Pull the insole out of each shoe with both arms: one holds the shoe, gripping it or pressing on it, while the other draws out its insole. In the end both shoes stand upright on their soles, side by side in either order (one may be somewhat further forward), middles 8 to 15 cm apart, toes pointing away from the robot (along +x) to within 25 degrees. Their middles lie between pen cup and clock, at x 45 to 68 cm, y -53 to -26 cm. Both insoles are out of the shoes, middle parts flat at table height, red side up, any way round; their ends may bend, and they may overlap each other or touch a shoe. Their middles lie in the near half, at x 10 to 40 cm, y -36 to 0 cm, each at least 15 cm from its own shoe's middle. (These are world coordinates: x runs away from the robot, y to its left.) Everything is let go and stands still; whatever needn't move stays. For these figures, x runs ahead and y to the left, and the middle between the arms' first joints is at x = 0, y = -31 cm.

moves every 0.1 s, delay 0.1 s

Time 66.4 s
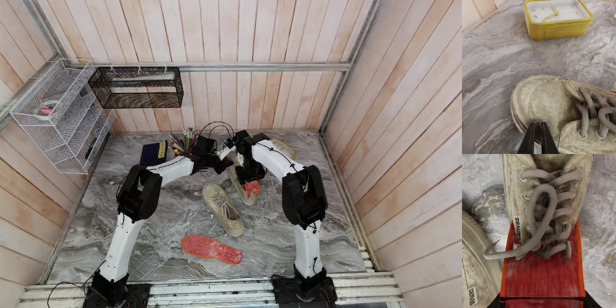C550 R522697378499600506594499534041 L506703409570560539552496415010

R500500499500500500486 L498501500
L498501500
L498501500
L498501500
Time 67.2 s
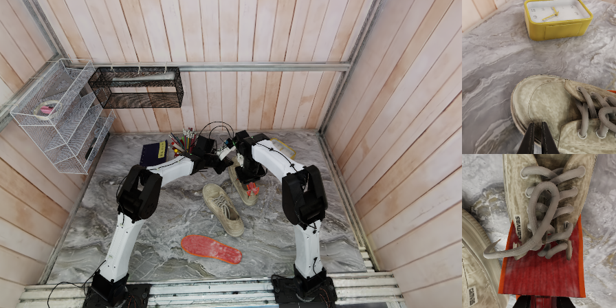C550 R522697377499600506594499534020 L506703409570560539552496415010

R500499500501500500480 L498501500
L498501500
R499498501 L498501500
R499498501 L498501500
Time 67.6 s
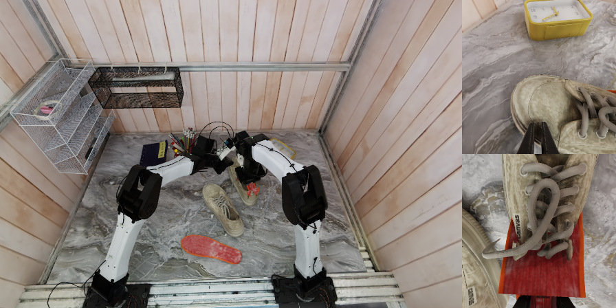C550 R522697377499600505594499534020 L506703409570560539552496415010

R499498500 L498501500
R499498501 L498501500
R500498500 L498501500
R500498500 L498501500
R500498500 L498501500
R500498500 L498501500
R500498500 L498501500
R500498500 L498501500
L498501500
L498501500
L498501500
L498501500
L498501500
L498501500
L498501500
L498501500
L498501500
R500489499503500501490 L497507498498499502521
R500479498506501503490 L495513496496499503521
R502472495509501504490 L496513494496500503511
R503469493511502504490 L499513492496501502500
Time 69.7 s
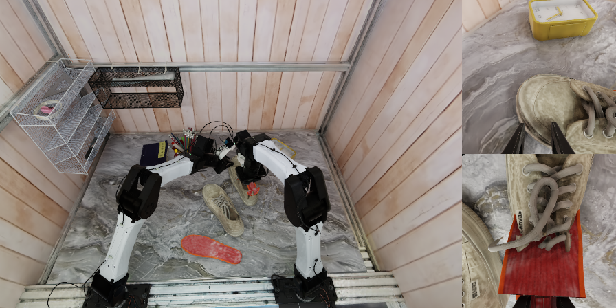C550 R522694376497600508594500534020 L505703410569560541553497415030

R502480496508502503490 L499513492496501502500
R503488495507502502490 L499513492495501502500
R502496495505501501490 L499513492495501503500
R503499492505501500490 L499513492495501503500
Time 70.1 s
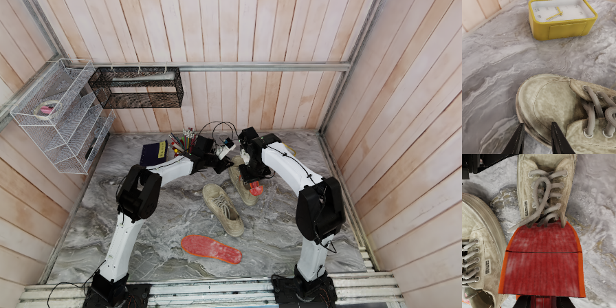C550 R524685372493598516594501533020 L505703410569560541553497415030

R501495495506501501490 L499513492496501502500
R500494498506501501490 L499513492495501502500
R500496501505502500490 L499513492495501502500
R500498501505502500490 L499512492496501502500
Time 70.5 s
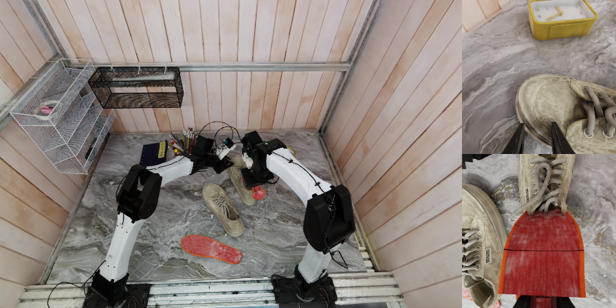C550 R525684368491598519594502534020 L505703410569560541553497415030

R501499500504502500490 L499513492495501503500
R501498499505501500490 L499513492495501503500
R500497502505501500490 L499513492496501502500
R500499504504501500490 L499513492496501502500
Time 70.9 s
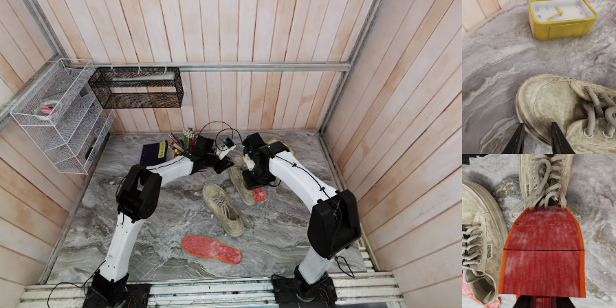C550 R526682365490597522594502534020 L505703410569560541553497415030

R499501507503502499490 L499513492496501502500
R499503507502502499490 L499513492495501503500
R499503507 L499513492495501503500
R499503507 L499512492495501502500
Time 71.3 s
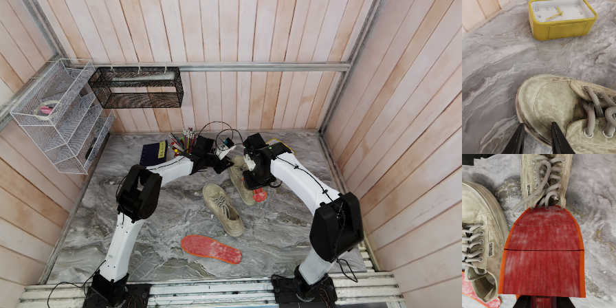C550 R526682365490597523594502533020 L505703410569560541553497415030

R499503507 L499513492495501503500
R499503505 L499512492495501503500
R500504504 L499512492496501502500
R500504502 L499512492496501502500
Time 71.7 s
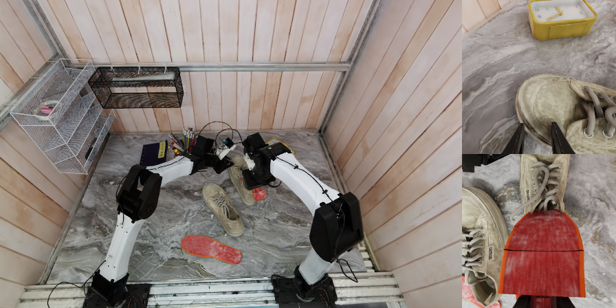C550 R525681366490596525595501532020 L505703410569560541553497415030

R500504501 L499512492495501502500
R500502500 L499513492495501503500
L499513492495501503500
L499513492495501503500
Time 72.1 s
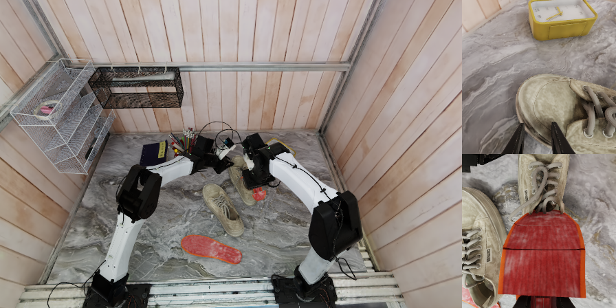C550 R525682367491597524595501532020 L505703410569560541553497415030

L499513492495501502500
R504493487 L499513492495501502500
R508487474 L499513492495501503500
R510483467 L499512492495501503500
R513477460 L498508492495501502500
R513475457500499500490 L497503493495501502500
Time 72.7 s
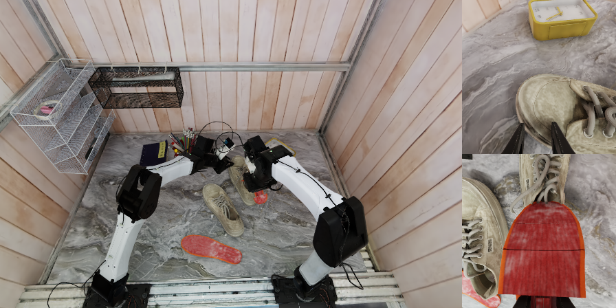C550 R527680362491597524595500532018 L505703410569560541553497415030

R511481460499499500485 L497501493495501503500
R499486461498495499485 L495486493495501503500
R489490464497492499485 L493472494496500502500
R483493466497491499490 L492461495497500502500
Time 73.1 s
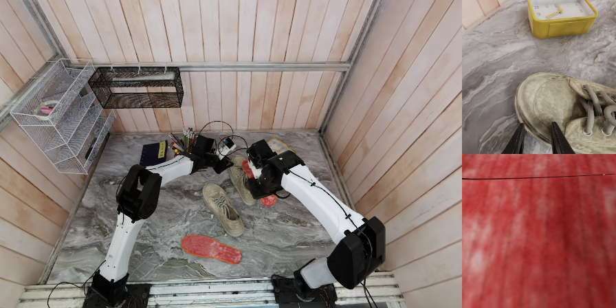C550 R527673351490596526593499537015 L504704409567563539553495416030

R479492470497490500490 L482453493500497500500
R475490475499490501490 L472444491503493499500
R475489480499490501490 L471437493506492497500
R475489488500491502490 L466435496509488495500
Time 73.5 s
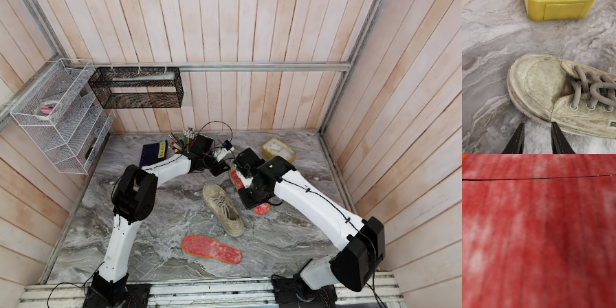C550 R518672343488597523588499548016 L499702402563569535555492417030

R476492496499492501490 L462440499511486494500
R475496499499492500490 L458449495510484495500
R480496499499494501490 L469452502511486494500
R480495499499493501490 L470449504512486493500
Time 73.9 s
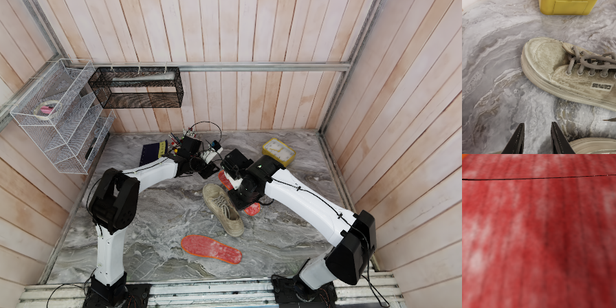C550 R511671342487597522584499554016 L488697396558570541564493423030

R478494500500492501490 L468447503513485493500
R472493502500491502490 L461447499513483494500
R478496499499492501490 L469448504513486494500
R478496500499491501490 L469448504514486493500
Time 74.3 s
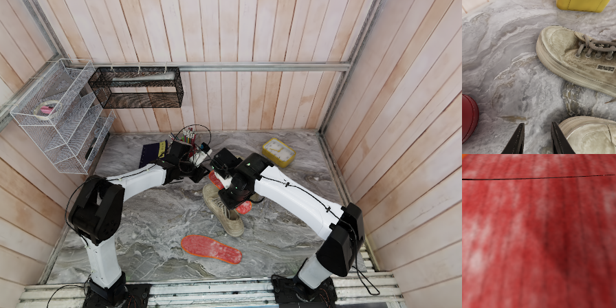C550 R503671344486597521581499559016 L476693391551570551574496432030

R476495500499490501490 L467451502513485493500
R472494500499489502490 L459455496512483494500
R478496498499490501490 L467454501512486494500
R479497497498490501490 L467455503513486494500
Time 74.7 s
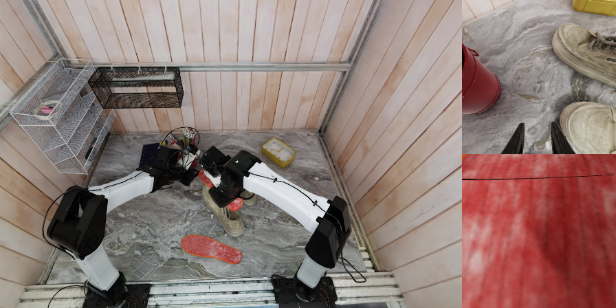C550 R496671345484596521577498564016 L465690387544568559581497442030

R477497497498489501490 L464459502513485494500
R472498498498488501490 L457464497512484495500
R478499496498490501490 L465464500511486495500
R479501496498490501490 L465461502513486495500
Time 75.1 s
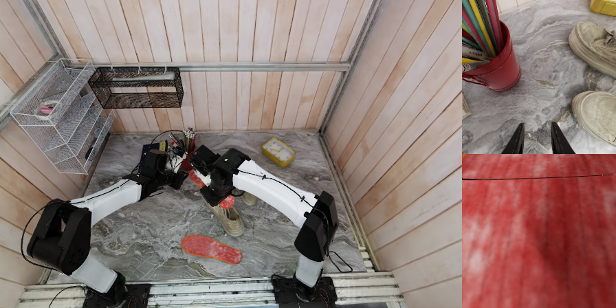C550 R489672347483596520572498570016 L454688383536567565588499452030

R478502496498490501490 L464463501513486495500
R472502498498488502490 L457467496512484496500
R477503497497489502490 L465466500512486496500
R477503497497489502490 L465465500512486496500
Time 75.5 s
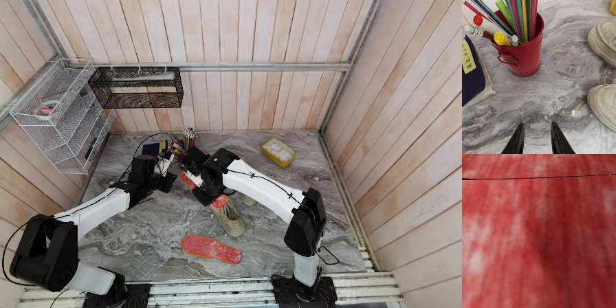C550 R482674347483597519567497575016 L443687379528565571593500463030

R475502498498489502490 L462467499512486496500
R470502498498488502490 L455469495512484496500
R476503496498489502490 L463469498512487496500
R477504495497489501490 L465469498512487497500
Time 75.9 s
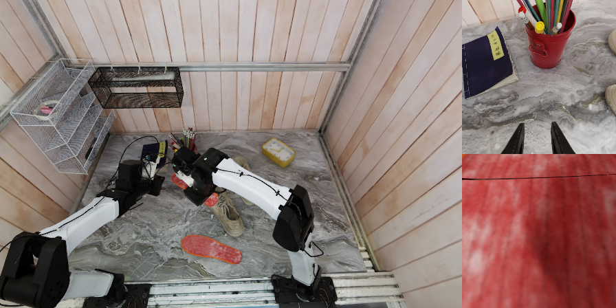C550 R474675349481596518561497579016 L431686376519563575597501475030

R477503496497489501490 L463470497512486497500
R471503498498488502490 L456471494512484497500
R478504495497489501490 L464471497511487497500
R480505494496489500490 L464471497511487498500
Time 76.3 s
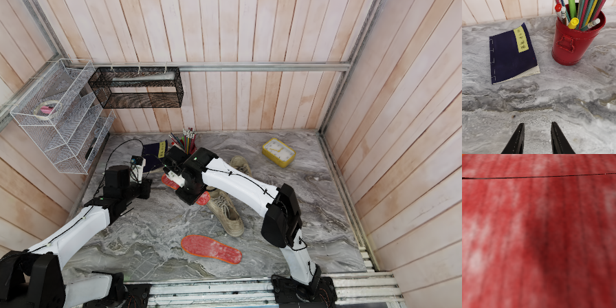C550 R468677350479596517556497583016 L422685373511561578599501486030

R481504494496490500490 L466474496510488498500
R480503495497490501490 L465476493510488498500
R483505492496490500490 L469476494510489499500
R486504491496491500490 L475476496509491499500
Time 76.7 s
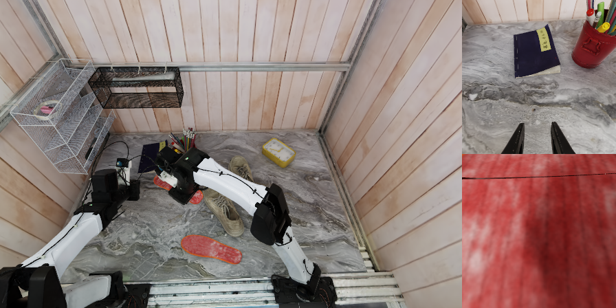C550 R461679351478596516550497587016 L410683369501559581600501498030

R488502492496492500490 L480477497509493499500
R491502492496493500490 L482477498508494499500
R492501492496493500490 L485478498508495499500
R494502491496493500490 L487478500508495499500
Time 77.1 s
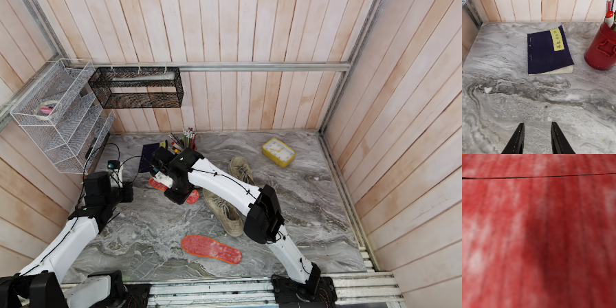C550 R458680352478596515547497588016 L405683368496558581600501504030

R494502491496493500490 L488478500509496500500
R494502491496494500490 L488478499509496500500
R493501492497494501490 L488477499509496500500
R494501492497495501490 L491476501509497500500
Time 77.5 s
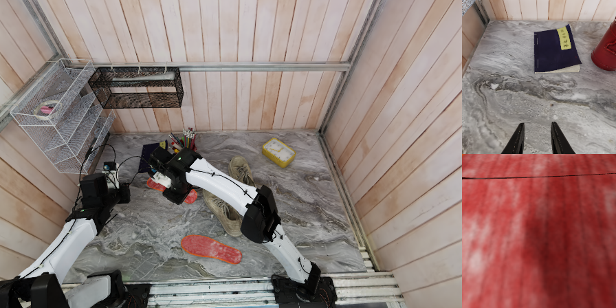C550 R456680352478596514545497589016 L402683366493558581600501508030

R496501491496495501490 L494476503509498500500
R496500492496495501490 L496477503508498500500
R497500492497496501490 L497477503508499500500
R497500492497496501490 L496477503508499500500
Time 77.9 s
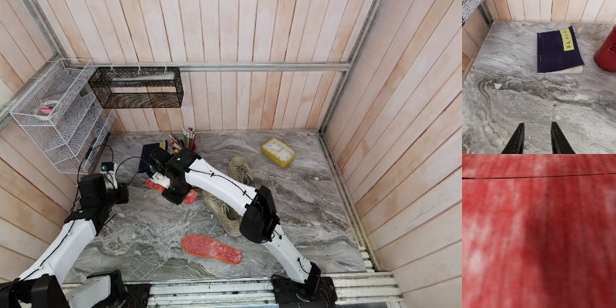C550 R456680352477596514544497590016 L401683366492558581600501509030

R498501492497496500490 L496477503509499500500
R498501492497496500490 L497479504508499500500
R499500494498497500490 L500484504506500499500
R499500497 L501489504504500499500
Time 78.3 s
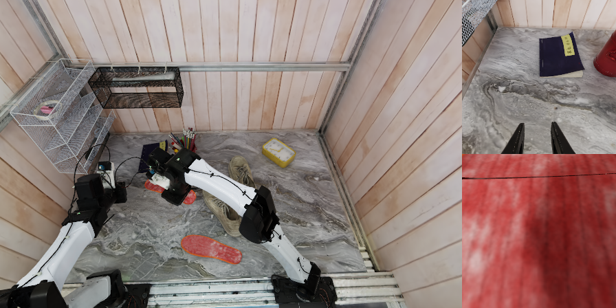C550 R456680350477597511542499591016 L400680366491555583599501510030

L501492504503500499500
L500493504
L500493503
L500495502
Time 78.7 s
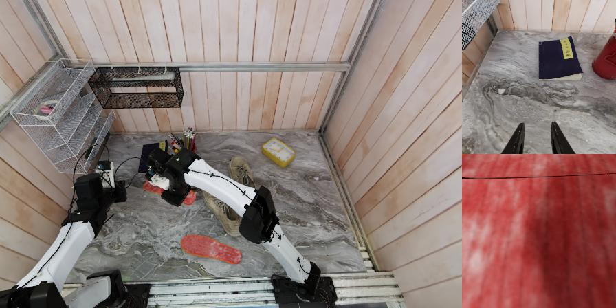C550 R455680349477597510540500591016 L400679367491553584599500510030

L500496501
L500498501
hold
hold
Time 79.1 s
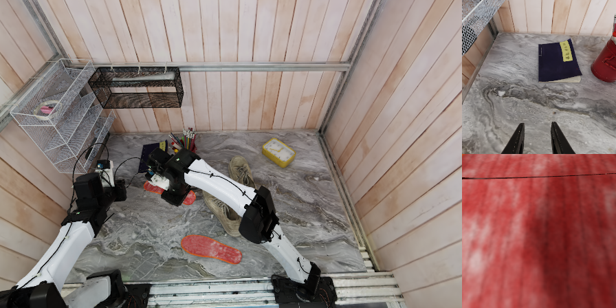C550 R455681349477597510540500591016 L400678367491552585599500510030

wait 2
R507513498498501497490
R513527495497501493490
R519539492495501490490
R514522495498501494490
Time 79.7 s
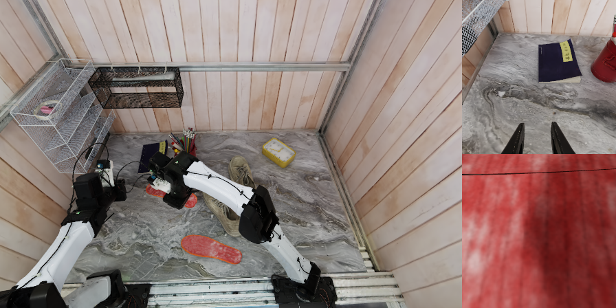C550 R458688348483598506540501591016 L400678367491552585599500510030

R511516498500501496490
R511517499500501496490
R517527496499501493490
R518532496497501491490
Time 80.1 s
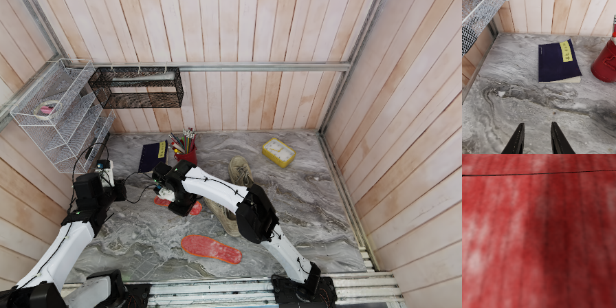C550 R463699345493600500540502591016 L400678367491552585599500510030

R516534497497500490490
R513531499498500490490
R513537498497500488490
R514538498496500487490
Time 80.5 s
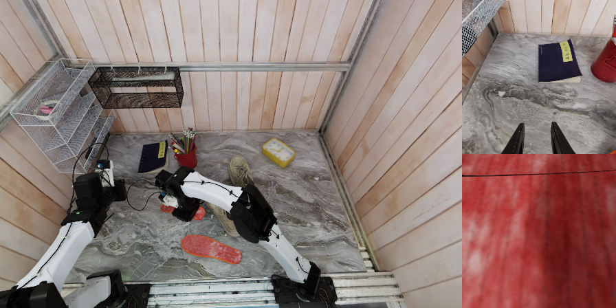C550 R465707344500600498541502591016 L400678367491552585599500510030

R511528499497500490490
R508515500498500493490
R507503500500500496490
R508503500500500496490
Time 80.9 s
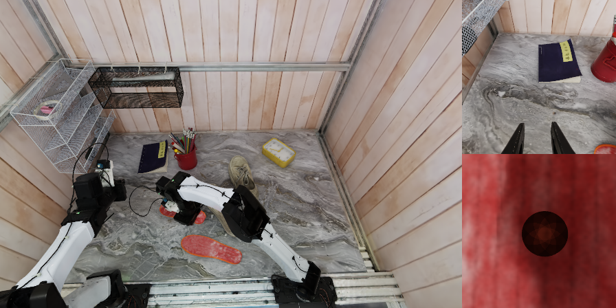C550 R466715344507600495541502591016 L400678367491552585599500510030

R508503499500500496514
R508503499500500496510
R508502499500500496536
R508502499500500496526
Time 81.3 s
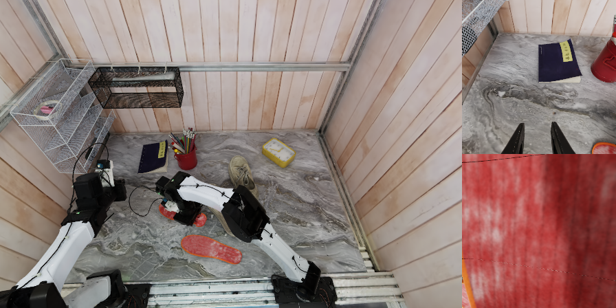C550 R466715344507600495541502591032 L400678367491552585599500510030

R508494499500501498539
R506486499501502501525
R506465499503504506530
R506445499506506511517
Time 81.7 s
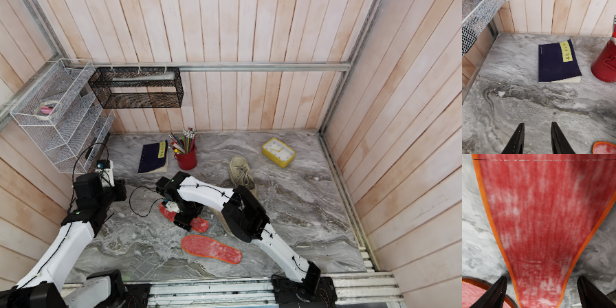C550 R468715343509599495541501591083 L400678367491552585599500510030

R511430499509512515509
R515423501512517517500
R524431500512522516500
R530444502512525515500
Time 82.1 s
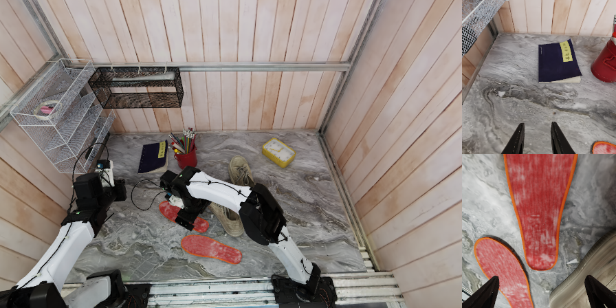C550 R473699341500600501548500588092 L400678367491552585599500510030

R537466503511526513500
R538479505510525512500
R530486507510521511500
R525487509510519512500
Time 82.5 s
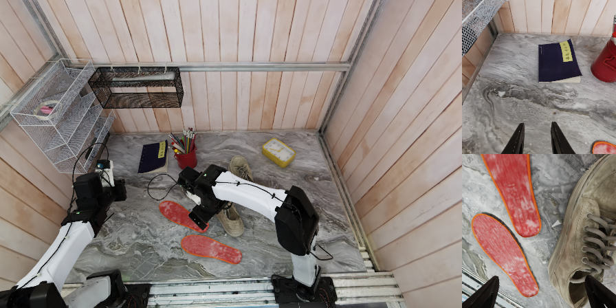C550 R489690339494599509568497573092 L400678367491552585599500510030

R520488509510517512500
R519488508509515511500
R515487509509514510500
R511488509508512509500
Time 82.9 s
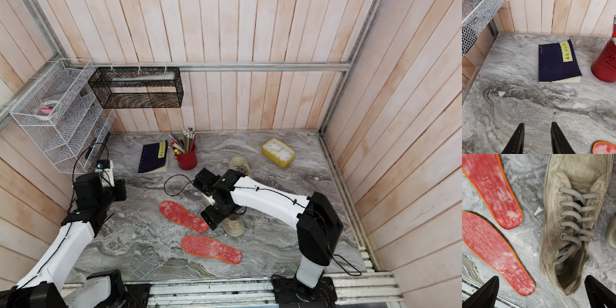C550 R496690339491599514576497565092 L400678367491552585599500510030

R510489508507510508500
R508489508507508508500
R507490507507507507500
R506489507507507507500
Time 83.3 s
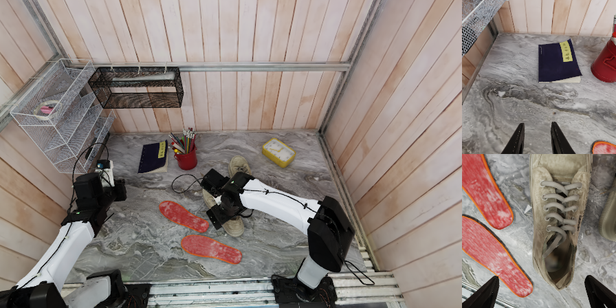C550 R500690339490598518581498559092 L400678367491552585599500510030

R506489507506507507500
R507490507506507507500
R505490507506506507500
R502490506505505506500
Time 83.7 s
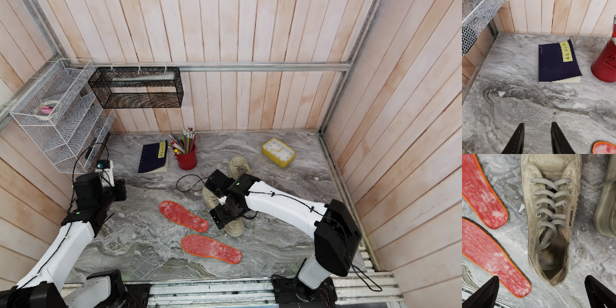C550 R503690339489597520583498556092 L400678367491552585599500510030

R499490507505504506500
R498490507505503505500
R498490507505503505500
R498490506505503505500
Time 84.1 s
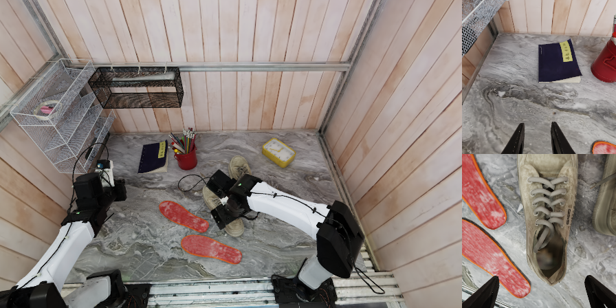C550 R503689339488597521584499555092 L400678367491552585599500510030

R499491505504503504500
R499494504502502503500
R500498502
hold
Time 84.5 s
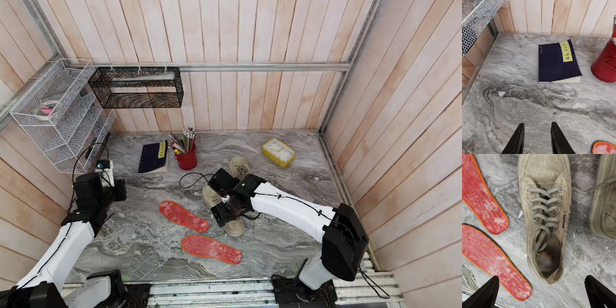C550 R503687341485596525585500553092 L400678367491552585599500510030

hold
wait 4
R498515503
R496530507
R495541511
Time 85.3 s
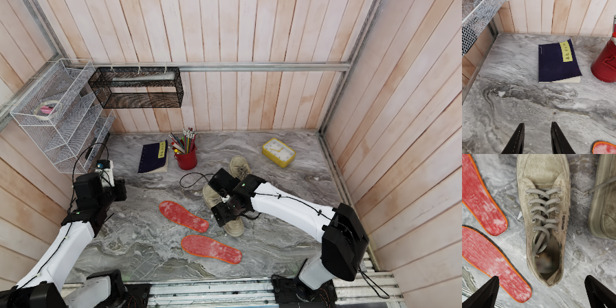C550 R504690341485596525585500552092 L400678367491552585599500510030

R493535512
R491534511
R490531509502498502500
R492532506
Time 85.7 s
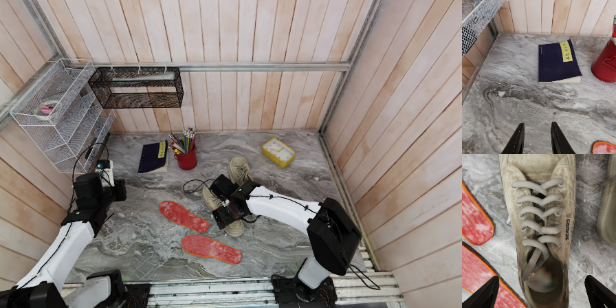C550 R503701343486596525586500551092 L400678367491552585599500510030

R493530505
R493525506
R493517506
R494515505
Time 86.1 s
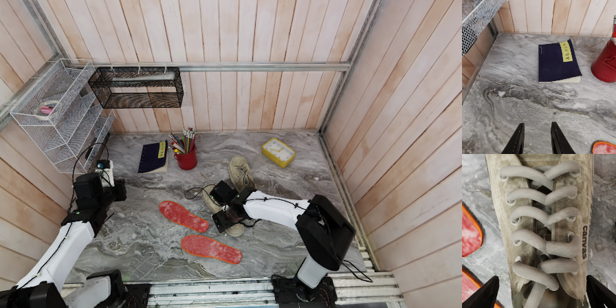C550 R503708344486596525586500551092 L400678367491552585599500510030

R496514503
R497516502
R499514501
R499512501
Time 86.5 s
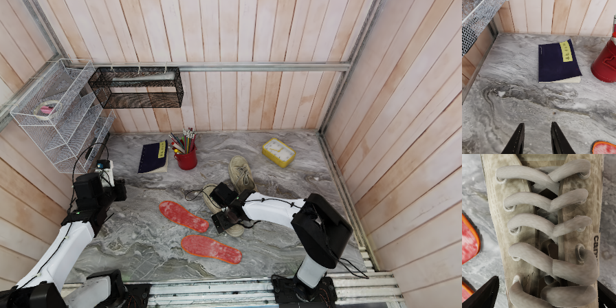C550 R502710344484595526586500551092 L400678367491552585599500510030

R499510500
R499508500498498499490
R499507500498498499490
R499505499499498499461
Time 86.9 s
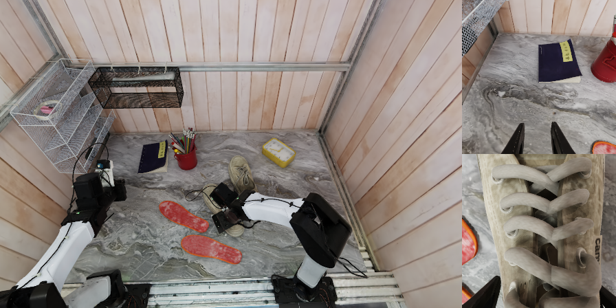C550 R502711345485595527587500550083 L400678367491552585599500510030

R497502499499498499467
R495502498498497500475
R495503499498498500475
R495503499498498500475
R495503499
R496503499
R496503499
R496503499
R495503498
R494488500
R494473502
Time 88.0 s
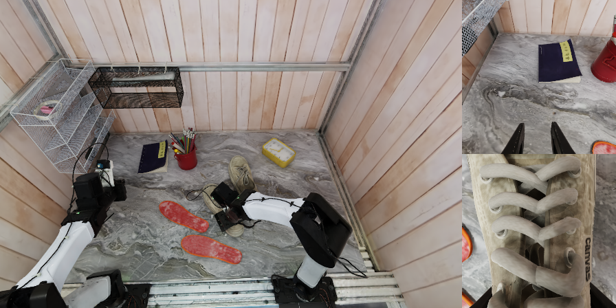C550 R503711345486595527587499550075 L400678367491552585599500510030

R488472516499503500490
R481473531501507502490
R479481535502507503490
R480489539502510502490
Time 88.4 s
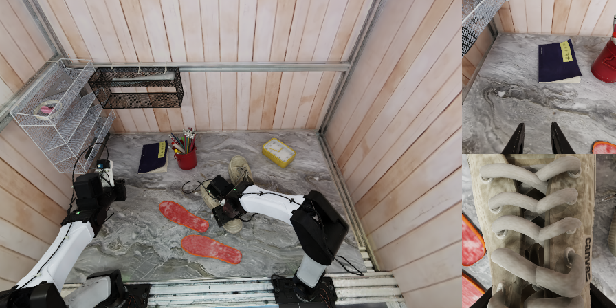C550 R499705350487596525588500547075 L400678367491552585599500510030

R482493540501511501490
R480492541502511501490
R479490546504513502490
R480489547504514501490
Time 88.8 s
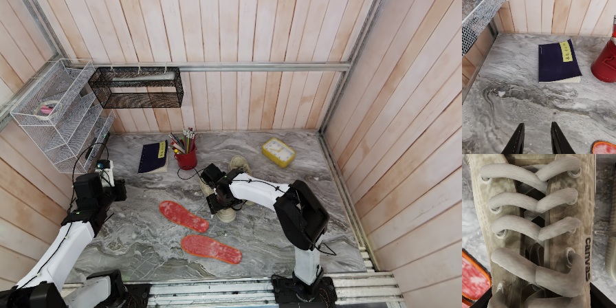C550 R494705360490597523593500538075 L400678367491552585599500510030

R482490545504513501490
R484492547504514500490
R488494547503514500490
R490495542503513499490
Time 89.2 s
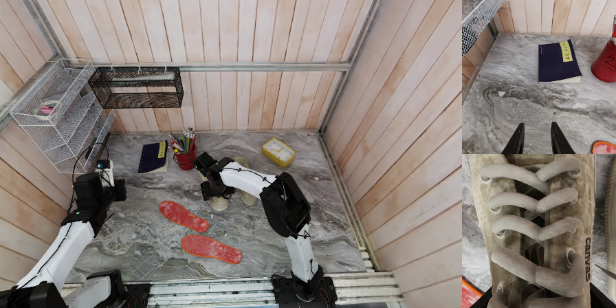C550 R488705373493597525597501525075 L400678367491552585599500510030

R492496543504513499490
R493496544503514499490
R493495540503513499490
R494498540504513499490
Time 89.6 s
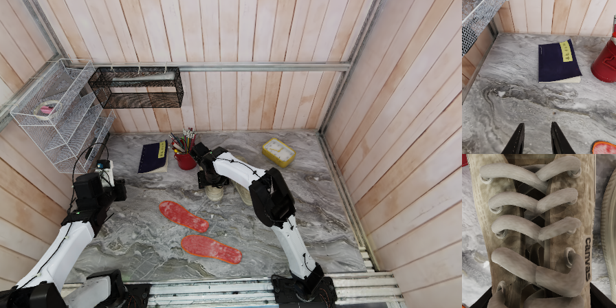C550 R484706385495596526599502513075 L400678367491552585599500510030

R497500536503512498490
R499506526503509498490
R502512516503506498490
R505514506502504497490
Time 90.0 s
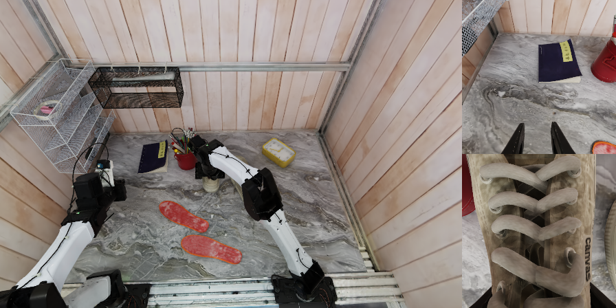C550 R482708393497596527600502505075 L400678367491552585599500510030

R502514507503502498490
R501510509504502499490
R501510509503502499490
R501507508503501500504
